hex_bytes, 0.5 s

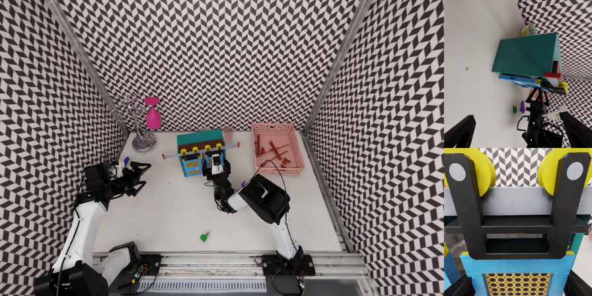R -45 741 536, -19 1 98, 98 0 19, 86. L -328 671 415, 49 50 71, 42 -85 31, 93. Camera 878, -1 77 64, 100 1 0

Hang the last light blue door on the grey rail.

80B7FA8027F580C806000800800800800800800000
